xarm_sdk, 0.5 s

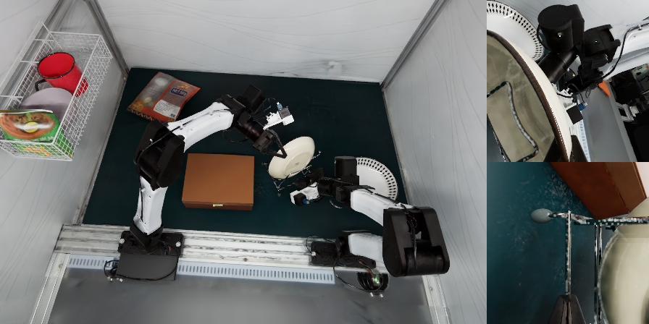R 231 -165 54, 35 72 -60, 63 29 72, 3. L 252 -92 211, -48 -82 -31, -66 10 74, 8. Camera -158 10 927, 46 2 -89, 6 -100 1
right.set_servo_cartesian([230.7, -164.5, 53.6, 129.8, -20.9, 137.7])
right.set_gripper_position(28)
left.set_servo_cartesian([252.3, -91.8, 211.0, 113.0, -36.4, -44.5])
left.set_gripper_position(69)

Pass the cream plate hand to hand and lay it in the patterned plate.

right.set_servo_cartesian([225.4, -167.7, 46.2, 131.8, -20.8, 136.5])
right.set_gripper_position(0)
left.set_servo_cartesian([272.5, -77.5, 240.6, 104.3, -36.3, -38.8])
left.set_gripper_position(0)
